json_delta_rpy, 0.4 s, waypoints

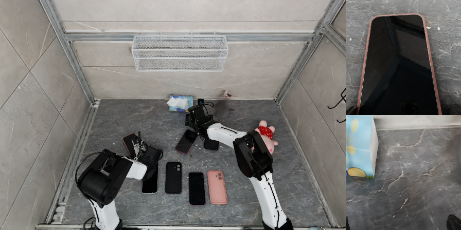R 568 -65 55, 80 -8 -59, -8 -100 2, 91. L 367 246 13, 70 41 -59, 50 -87 -1, 86. Camera -108 68 899, 63 1 -77, 1 -100 0

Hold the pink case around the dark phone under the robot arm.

{"right": {"position": {"x": 0.1, "y": 0.0, "z": 0.1}}, "left": {"position": {"x": -12.3, "y": -7.2, "z": 54.2}, "rotation": {"roll": 0.3, "pitch": -0.4, "yaw": 0.4}, "grip": 1.00}}
